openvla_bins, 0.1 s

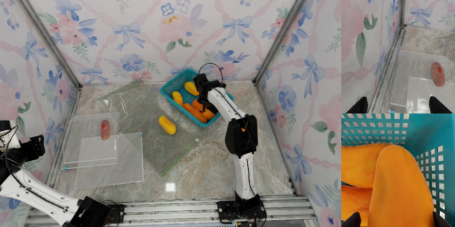R 221 -42 1000, 34 22 91, 71 58 -40, 76. L -500 97 658, -22 -38 90, 96 -24 14, 74. Camera 918, -1 -55 -84

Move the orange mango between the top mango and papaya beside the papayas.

127 124 117 128 126 129 208 128 128 128 128 128 128 205
